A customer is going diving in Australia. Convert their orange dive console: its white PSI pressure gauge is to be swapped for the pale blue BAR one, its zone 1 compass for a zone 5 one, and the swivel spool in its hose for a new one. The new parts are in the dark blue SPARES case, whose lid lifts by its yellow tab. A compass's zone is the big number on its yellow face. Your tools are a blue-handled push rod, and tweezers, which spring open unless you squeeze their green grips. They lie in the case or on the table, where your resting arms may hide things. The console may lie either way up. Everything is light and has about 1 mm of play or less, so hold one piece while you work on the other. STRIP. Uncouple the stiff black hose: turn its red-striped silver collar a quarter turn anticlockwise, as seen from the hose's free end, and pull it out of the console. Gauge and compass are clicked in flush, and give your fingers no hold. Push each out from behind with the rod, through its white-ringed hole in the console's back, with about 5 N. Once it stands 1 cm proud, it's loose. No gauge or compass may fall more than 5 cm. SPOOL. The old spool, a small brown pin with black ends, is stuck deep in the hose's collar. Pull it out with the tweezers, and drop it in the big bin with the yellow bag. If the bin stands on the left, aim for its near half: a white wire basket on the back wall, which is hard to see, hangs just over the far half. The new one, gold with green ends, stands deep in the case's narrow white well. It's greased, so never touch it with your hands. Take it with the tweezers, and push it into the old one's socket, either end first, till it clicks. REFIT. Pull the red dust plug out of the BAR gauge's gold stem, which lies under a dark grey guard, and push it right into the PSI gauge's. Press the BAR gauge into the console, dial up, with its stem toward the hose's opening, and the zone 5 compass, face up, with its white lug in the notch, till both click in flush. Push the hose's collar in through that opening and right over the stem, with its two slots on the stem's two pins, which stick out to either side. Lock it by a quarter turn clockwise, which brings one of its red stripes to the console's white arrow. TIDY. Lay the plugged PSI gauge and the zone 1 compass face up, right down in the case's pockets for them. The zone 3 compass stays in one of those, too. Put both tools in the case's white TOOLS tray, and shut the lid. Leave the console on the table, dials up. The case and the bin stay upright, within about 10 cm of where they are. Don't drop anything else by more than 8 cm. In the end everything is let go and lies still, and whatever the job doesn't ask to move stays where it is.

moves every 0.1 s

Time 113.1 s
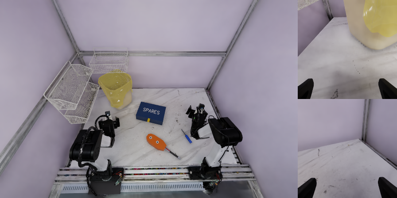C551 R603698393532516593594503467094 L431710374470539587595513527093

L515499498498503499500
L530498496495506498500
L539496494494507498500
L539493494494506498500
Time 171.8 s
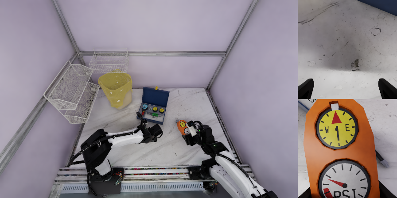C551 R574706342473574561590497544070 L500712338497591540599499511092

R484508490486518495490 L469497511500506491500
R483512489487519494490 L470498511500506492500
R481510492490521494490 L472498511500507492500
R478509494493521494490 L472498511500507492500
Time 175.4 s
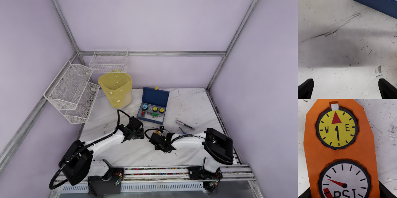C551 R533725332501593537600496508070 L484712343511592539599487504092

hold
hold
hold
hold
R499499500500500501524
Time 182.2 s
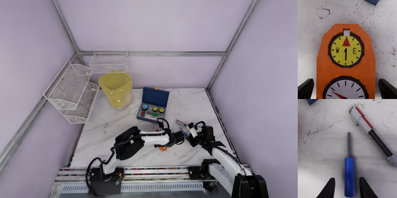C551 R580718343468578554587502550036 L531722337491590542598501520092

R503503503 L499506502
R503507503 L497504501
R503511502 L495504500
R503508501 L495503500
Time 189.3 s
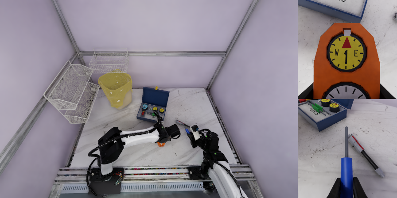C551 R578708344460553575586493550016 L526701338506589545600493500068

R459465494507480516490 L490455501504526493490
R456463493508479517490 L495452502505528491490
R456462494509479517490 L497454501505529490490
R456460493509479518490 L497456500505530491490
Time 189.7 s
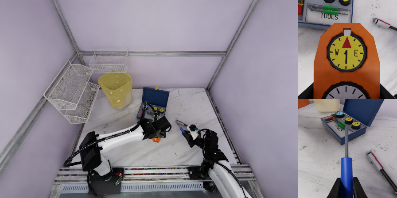C551 R566700342440542568575501566016 L521684339524586546596485477068

R457459494509479518490 L499456499505530490490
R458456495510479518490 L501455499505531490490
R457454494510479518490 L502453498505531489490
R458452494511479519490 L503449497505532489490
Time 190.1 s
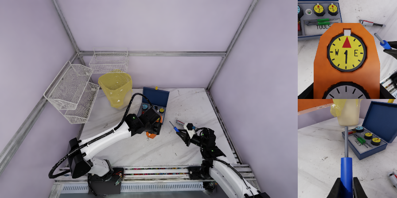C551 R554692340422529555560508580016 L516672340540583540587480455068

R458450493512479519490 L505442497506532486490
R459449493513480519490 L506438496507533485490
R460448492513480520490 L505438495507533485490
R461446492514480520490 L505439494507534485490
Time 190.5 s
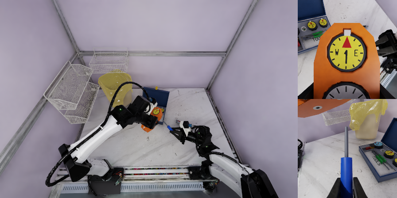C551 R542683339409514539541513590016 L512656341555577532572475435068

R462445491514480521490 L506440492507535484490
R462444489515480521490 L508446492506535485490
R463443487515480521490 L510454492505534486490
R476454489513486517490 L516474491503529489490
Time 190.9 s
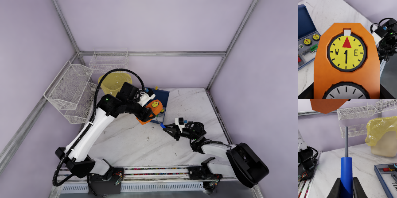C551 R529673338402496521520511597016 L509639342569569522552474419068

R489466490510492512490 L519489489501524490490
R499478491506497507490 L522499489500518491490
R500486493503498504490 L522500494500513491490
R500491495502499503490 L522502498500510492490
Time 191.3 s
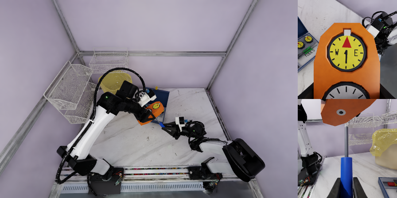C551 R528668336402489515515506599016 L510640339571569513543472414068

R500493496 L522502500501508491490
R499495497 L523499501502508490490
R500498498 L523496501503508490490
L520489501504507489490
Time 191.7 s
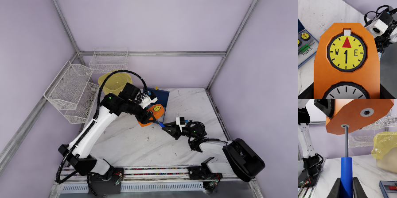C551 R528666335402487514513505599016 L511644339570570511543471414068

L519486501504507489490
L518488501503506490490
R500502501 L517488500503506490490
R500502501 L517488500503506490490
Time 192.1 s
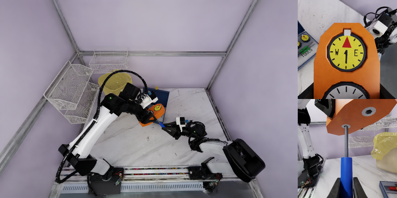C551 R528666335402486514513504599016 L512644339571569511541471414068

R500503501 L516488500503506490490
R500503501 L513489500503505492490
R500502500 L510490501502504493490
R500502500 L506493501502502496490
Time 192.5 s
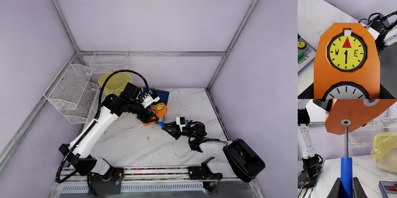C551 R528666335402486515514505599016 L515641339576564509536470412068

R500503500 L503496501
R500503500
R500503500
R500503500
R500502500
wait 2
L501503500499500501490
L502506500498501501490
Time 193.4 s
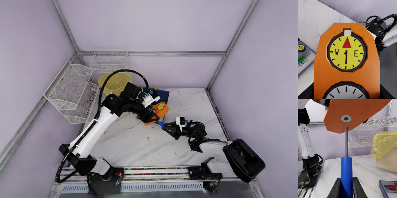C551 R528666335402487515514505599016 L516641339577563509535470411068

L504508499498501502490
L505511500497501502490
L505511500497501502490
L503511502497500502490
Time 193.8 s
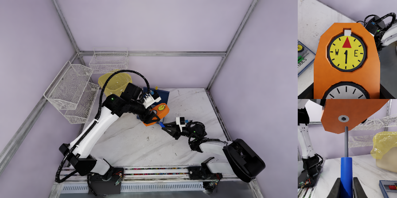C551 R528666335402487515514505599016 L517641338577563508533470411068

L502510503497500502490
L502509504498500502490
L502508504
L502508503
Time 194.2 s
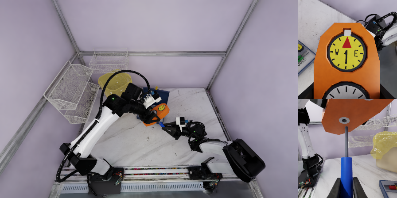C551 R528666335402487515514505599016 L517642339577564507533470411068

L501506502
L500504501
L500502501
L500502500
hold
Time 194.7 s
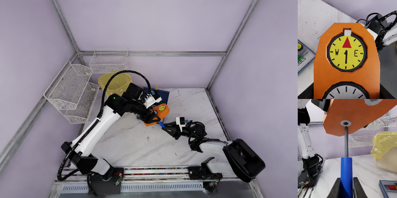C551 R528666335402487515514505599016 L518643339576564506534469411068

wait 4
L500501501
L501503501499500501490
L502505500
L503507500498501501490
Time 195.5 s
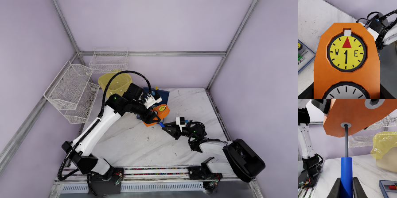C551 R528666335402487515514505599016 L518644339576565505534468411068

L503506500
L502503501
hold
hold
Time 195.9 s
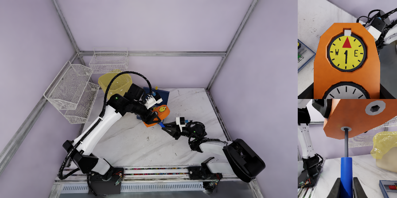C551 R528666335402487515514505599016 L518645339575566504534468412068

hold
L502502500
L503504499499501500490
L504506499
L504507498
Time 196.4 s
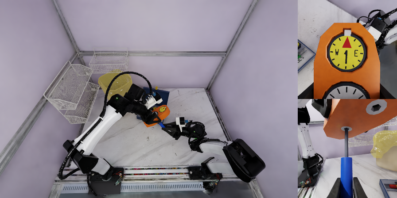C551 R528667335402488515514506599016 L519646339575566505534468412068

L504506498
R500496500 L503505497
R500494500 L503502497
R500494500 L503502497
R500494500 L503502496
R500494500 L503502496
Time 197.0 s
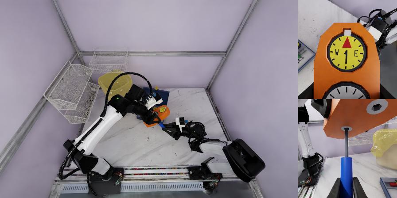C551 R528668335402488515515507599016 L519647340575566504534468412068

R500494500 L503502496
R499494500 L502500497
R499496500 L499498500
L497497502
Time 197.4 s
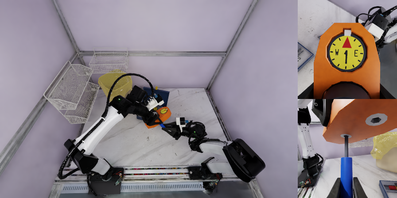C551 R528666335402487514514505599016 L520648338575566503532467411068

L497497502
L498497501
L498497500
L498497500
L498497500
L498498500
L499498500
R500502501 L499498500
R500502501 L499498500
R501502501
hold
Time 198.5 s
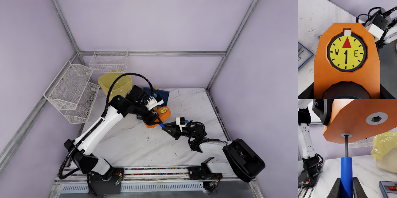C551 R528666335402486514514505599016 L520648338575566503532467411068

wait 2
L497494501
L493488502501499500490
L491483503502499499490
L491484503502499499490
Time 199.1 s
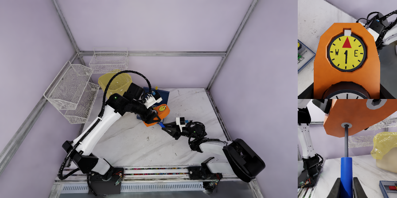C551 R528666335402487514514505599016 L518643339576565506534468412068

L486488500502499499490
L482491496503499499490
L476499490
L473502484503501499490
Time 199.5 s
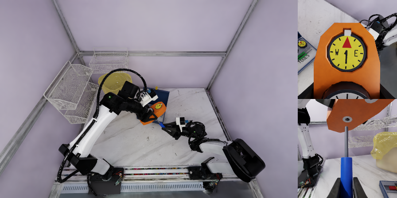C551 R528666335402487514514505599016 L512640339576564509537469412068

L478506483502502499490
L484511485
L489514488501503500490
L490515491
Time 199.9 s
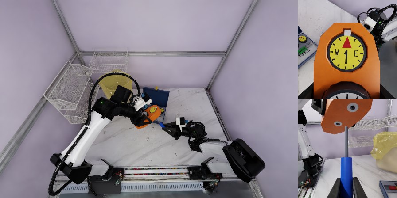C551 R528666335402487514514505599016 L506643335576564510537469412068

L492512492
L496507495502502499490
L500507496501503499490
L503508498501503499490
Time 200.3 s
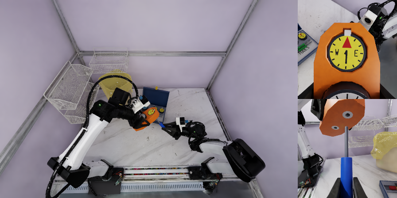C551 R528666335402487514514505599016 L504644333576564509537469412068

L505511498
L506512499
L506509498502502498490
L505505500503501498490
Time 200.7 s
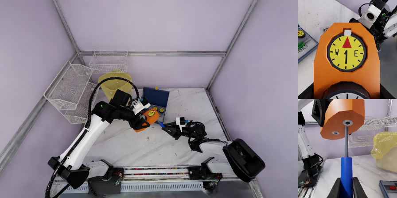C551 R528666335402487514514505599016 L504648333576565508537468412068

L505502500503501498490
L504501500503501498490
L504501500
L503502500
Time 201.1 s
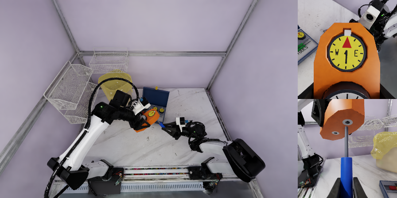C551 R528666335402487514514505599016 L504647333576564509536469412068

L503503500
L503502500
L502501500
hold
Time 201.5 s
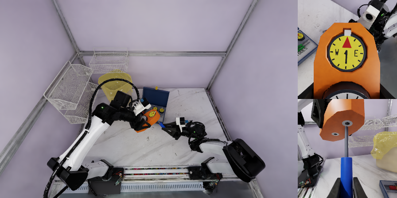C551 R528666335402487514514505599016 L505648333577563509535470411068

hold
hold
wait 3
L500503499499500501490
L501505498498501501490
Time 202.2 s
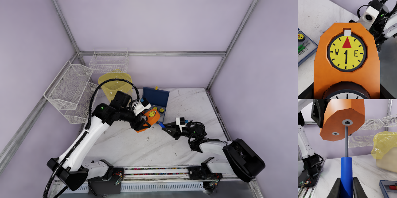C551 R528666335402487514514505599016 L505648333577563509535470411068

L501505498
L501504498
L501502499
L501502499
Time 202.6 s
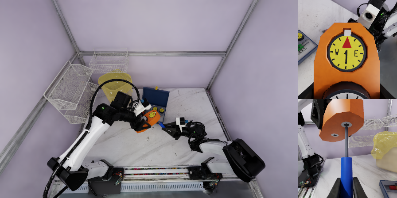C551 R528666335402487514514505599016 L506649332577563508535470411068

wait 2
L502504500498501501490
L503507500497502502490
L503507500497502502490
L503506500497501502490
L502505500
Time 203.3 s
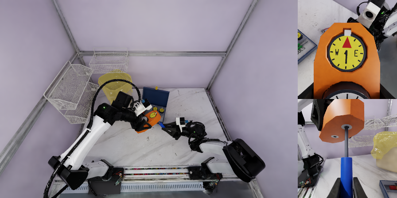C551 R528666335402487514514505599016 L506650332577564507534469411068

L501503499
L500503500
L500503500
L500503500
L500502500
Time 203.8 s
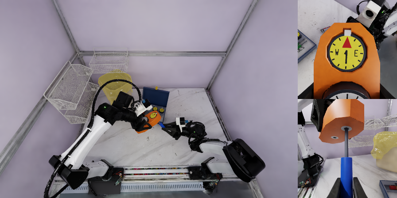C551 R528666335402487514514505599016 L507651332576564506534468411068

hold
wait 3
L501501500
L502503499
L503505499500501500490
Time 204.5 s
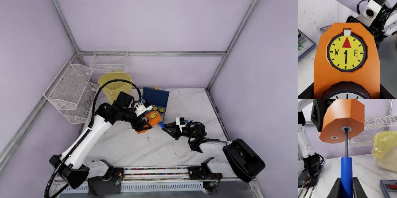C551 R528667335402487514514505599016 L507651332576565505534467412068

L503507499
L503507500
L503507500
R500498501 L502507500
